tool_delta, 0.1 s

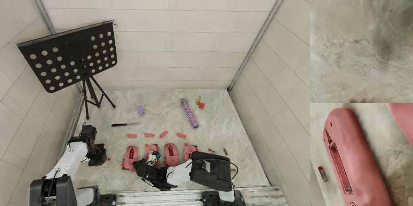R -81 870 283, -62 56 55, 42 83 -38, 0. L -240 834 292, 21 97 9, -6 -8 100, 9. Camera 902, 2 78 63, 100 -3 0

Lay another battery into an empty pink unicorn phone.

R502506501497501499500 L473513500505507555491
